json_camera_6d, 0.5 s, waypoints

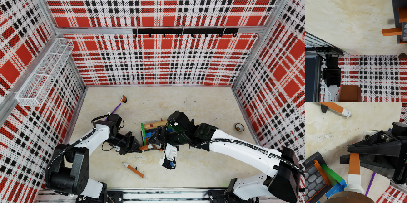R 17 193 721, -70 37 61, -71 -49 -51, 69. L -63 237 793, 81 47 34, 16 -75 64, 14. Camera 886, 0 -64 -77
{"right": {"position": [0.017, 0.193, 0.721], "rotation": [-0.107, 0.789, -0.605, -0.706, -0.488, -0.513], "gripper": 0.069}, "left": {"position": [-0.063, 0.237, 0.793], "rotation": [-0.560, 0.466, 0.685, 0.162, -0.749, 0.642], "gripper": 0.014}}

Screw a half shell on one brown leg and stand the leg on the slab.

{"right": {"position": [0.021, 0.195, 0.722], "rotation": [-0.112, 0.785, -0.609, -0.705, -0.495, -0.508], "gripper": 0.070}, "left": {"position": [-0.064, 0.237, 0.793], "rotation": [-0.559, 0.467, 0.685, 0.162, -0.749, 0.642], "gripper": 0.000}}
